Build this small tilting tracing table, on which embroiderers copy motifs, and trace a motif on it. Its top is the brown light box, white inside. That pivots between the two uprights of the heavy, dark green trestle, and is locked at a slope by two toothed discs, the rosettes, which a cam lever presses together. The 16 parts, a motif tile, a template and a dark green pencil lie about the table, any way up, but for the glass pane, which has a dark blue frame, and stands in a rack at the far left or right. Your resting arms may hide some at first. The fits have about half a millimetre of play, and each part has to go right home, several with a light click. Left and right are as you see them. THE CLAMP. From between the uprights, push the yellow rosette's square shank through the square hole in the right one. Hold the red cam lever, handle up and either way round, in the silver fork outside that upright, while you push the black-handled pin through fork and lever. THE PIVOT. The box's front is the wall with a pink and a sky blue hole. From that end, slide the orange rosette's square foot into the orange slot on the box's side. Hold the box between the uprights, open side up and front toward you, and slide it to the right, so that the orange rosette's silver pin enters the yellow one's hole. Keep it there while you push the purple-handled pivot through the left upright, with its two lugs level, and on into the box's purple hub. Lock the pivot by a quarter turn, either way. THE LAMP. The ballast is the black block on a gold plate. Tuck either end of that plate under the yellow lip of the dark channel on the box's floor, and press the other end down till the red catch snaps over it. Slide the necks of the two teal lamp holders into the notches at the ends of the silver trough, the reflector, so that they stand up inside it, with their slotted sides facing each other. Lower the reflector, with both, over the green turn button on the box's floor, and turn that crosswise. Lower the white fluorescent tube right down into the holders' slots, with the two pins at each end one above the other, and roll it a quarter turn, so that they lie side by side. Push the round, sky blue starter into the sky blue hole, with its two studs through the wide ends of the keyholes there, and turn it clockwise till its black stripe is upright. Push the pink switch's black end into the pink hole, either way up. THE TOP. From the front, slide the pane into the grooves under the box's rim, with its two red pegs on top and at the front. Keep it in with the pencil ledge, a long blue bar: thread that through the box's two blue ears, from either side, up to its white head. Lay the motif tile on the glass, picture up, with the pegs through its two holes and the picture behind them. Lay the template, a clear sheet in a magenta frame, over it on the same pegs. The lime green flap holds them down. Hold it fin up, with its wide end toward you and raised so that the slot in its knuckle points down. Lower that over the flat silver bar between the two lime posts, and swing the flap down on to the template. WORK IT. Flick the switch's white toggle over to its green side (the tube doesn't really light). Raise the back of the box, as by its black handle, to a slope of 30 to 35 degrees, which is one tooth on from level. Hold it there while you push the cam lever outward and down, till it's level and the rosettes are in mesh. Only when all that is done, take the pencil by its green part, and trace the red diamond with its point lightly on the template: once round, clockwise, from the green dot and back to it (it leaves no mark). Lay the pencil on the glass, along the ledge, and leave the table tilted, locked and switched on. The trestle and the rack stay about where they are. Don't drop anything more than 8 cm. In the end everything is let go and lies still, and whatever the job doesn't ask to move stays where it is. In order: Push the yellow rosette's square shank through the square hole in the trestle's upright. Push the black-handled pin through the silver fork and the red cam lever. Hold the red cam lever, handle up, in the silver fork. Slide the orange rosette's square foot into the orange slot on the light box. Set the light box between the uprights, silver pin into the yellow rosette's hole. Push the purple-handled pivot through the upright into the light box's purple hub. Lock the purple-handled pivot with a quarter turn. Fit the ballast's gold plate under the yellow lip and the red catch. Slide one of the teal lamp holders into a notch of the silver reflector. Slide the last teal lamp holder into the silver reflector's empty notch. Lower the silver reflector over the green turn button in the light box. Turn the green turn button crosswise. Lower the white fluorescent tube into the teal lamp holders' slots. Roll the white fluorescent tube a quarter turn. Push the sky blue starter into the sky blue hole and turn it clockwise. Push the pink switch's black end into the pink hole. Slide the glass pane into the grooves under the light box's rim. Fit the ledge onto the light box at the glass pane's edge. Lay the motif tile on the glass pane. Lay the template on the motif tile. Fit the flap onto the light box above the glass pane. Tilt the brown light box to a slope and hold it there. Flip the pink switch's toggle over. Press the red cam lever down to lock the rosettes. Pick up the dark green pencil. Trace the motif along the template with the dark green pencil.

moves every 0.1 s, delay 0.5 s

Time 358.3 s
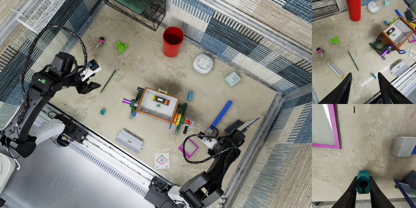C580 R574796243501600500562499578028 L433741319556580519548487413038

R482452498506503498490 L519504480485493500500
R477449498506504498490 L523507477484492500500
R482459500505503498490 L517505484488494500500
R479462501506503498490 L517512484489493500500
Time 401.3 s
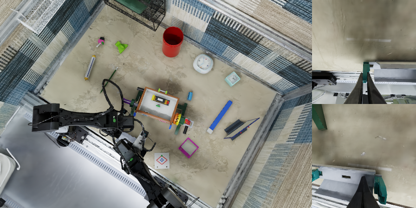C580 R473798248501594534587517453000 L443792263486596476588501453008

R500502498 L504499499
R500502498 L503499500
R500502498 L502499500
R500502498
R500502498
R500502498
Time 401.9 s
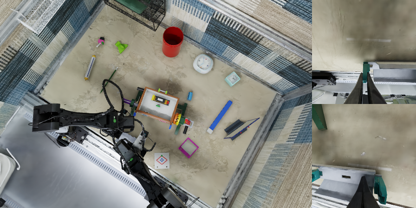C580 R473798248501594534587517453000 L444792263486596476588501453008

R500502498
R500502498
R500502498
R500502498
R500502498
R500502498
R500502498
R500502498
R500502498
R500502498
R500502498
R500502498
R500502498 L502500498
R500502498 L505500497
R500502498 L505500497
R500502498 L505500497
R500502498 L507500496
R500502498 L507500496
R500502498 L507500496
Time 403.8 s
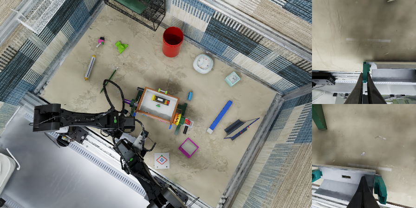C580 R472798248501594534587517453000 L445792262486596477588501453008

R500502498 L507500496498500497493
R500502498 L507500496497500497493
R500502498 L507500496497500497493
R500502498 L507500496498500497493
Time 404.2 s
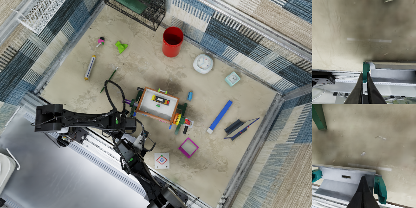C580 R472798248501594534587517453000 L445792262484596478588504453008

R500502498 L507500496498500497493
R500502498 L506500496498500497493
R500502498 L506500496498500497493
R500502498 L505500496498500498493
R500502498 L504500496
R500502498 L504500497
R501502498
R501502498
R501502498
R500502498
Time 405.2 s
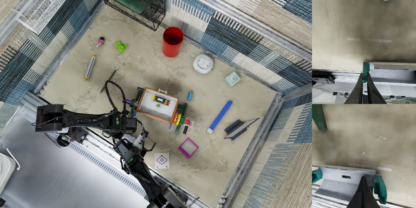C580 R472798248500594534587517453000 L446792261485596477588502453008

R500502498
R501502498
R501502498 L500499500499500500514
R501502498 L500499500499500500511
R501502498 L500500500500500500509
R501502498 L497501503
R500502498 L497501503
R501502498 L497501503
R500502498 L497501503
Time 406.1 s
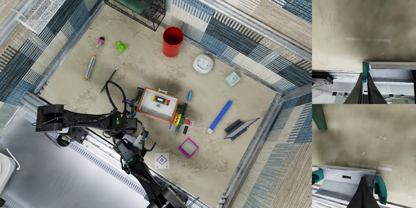C580 R472798248500594534587517453000 L447792261486596476588501453014

R501502498 L497501503
R501502498 L497500503
R501502498 L497500503
R500502498 L497500503
R501502498 L497501503
R501502498 L497501502
R500502498 L497500502
R501502498 L497500501
R501502498 L497500502
R500502498 L497500501
R500502498 L497500501
R501502498 L497500501
R501502498 L498500501
R501502498 L498500500
R500502498 L498500500
R500502498 L498500500
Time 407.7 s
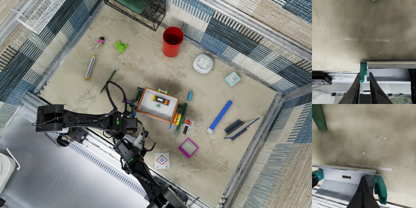C580 R472798248500594534587517453000 L447792261487596476588500453019

R501493498 L497491502
R501483498 L496483504
R500483498 L497483503
R499484500 L501485502
R497485504 L502491502
R496485506503500501500 L502495502
R496485507503500501500 L504495502
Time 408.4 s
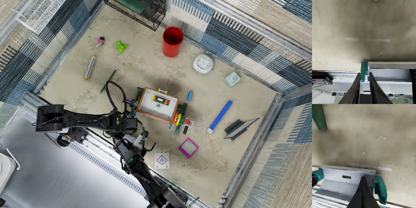C580 R473798248500594534586517453000 L446791261485596476588502453019

R495484508504501501500 L504496502
R496486507504501501500 L504496501
R499492504 L502498501
R502498502
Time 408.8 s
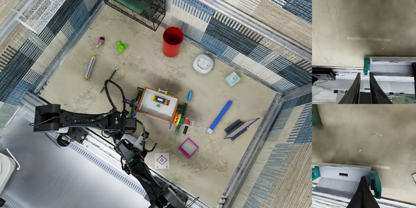C580 R474797246501595531587514453000 L445789261484596476588502452019

R503500501
R502500501
hold
hold
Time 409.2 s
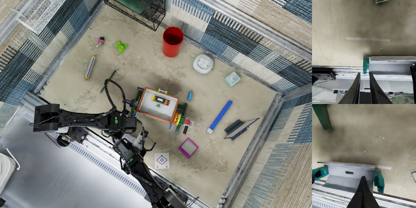C580 R472794248499594533586517453000 L446787262486596476588501452019

R500490500500499500540 L495491505501501499500
R500479500499498500540 L489481510502501499500
R500475498498494500540 L480475518504504498500
R501477494496491500540 L473475523506506497500
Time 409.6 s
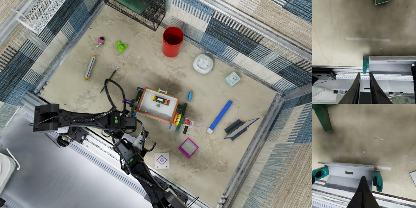C580 R473794248500594533586516452000 L446787262486596476588501452019

R504486489494489499540 L470480523507507499500
R506491484491485499521 L475482527505509496500
R505491482490480499506 L482484531503510493500
R502491484491482500500 L488489526502510493500
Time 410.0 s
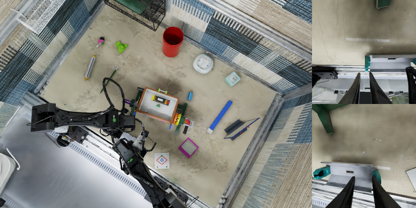C580 R473790248501594534586516452044 L445784264488597477588500452019

R500491484492479502500 L497488525501511489500
R499492484492477503500 L505487525500513486500
R499494486494480503500 L508490521499510488500
R496495488496479504500 L512485522501511484500
